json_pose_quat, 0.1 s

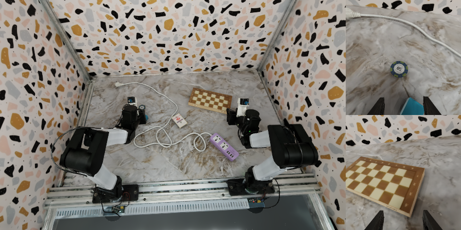R 373 -291 82, 93 9 -36, 5 -99 -14, 50. L 398 211 73, 84 -9 -53, -3 -99 13, 47. Camera -155 40 879, 54 -1 -84, -5 -100 -2
{"right": {"position": [0.373, -0.291, 0.082], "rotation": [0.070, -0.825, 0.020, -0.560], "gripper": 0.050}, "left": {"position": [0.398, 0.211, 0.073], "rotation": [0.064, 0.874, 0.018, 0.482], "gripper": 0.047}}

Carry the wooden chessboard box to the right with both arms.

{"right": {"position": [0.384, -0.294, 0.079], "rotation": [0.103, -0.833, 0.062, -0.540], "gripper": 0.049}, "left": {"position": [0.414, 0.174, 0.074], "rotation": [0.112, 0.881, 0.018, 0.459], "gripper": 0.046}}
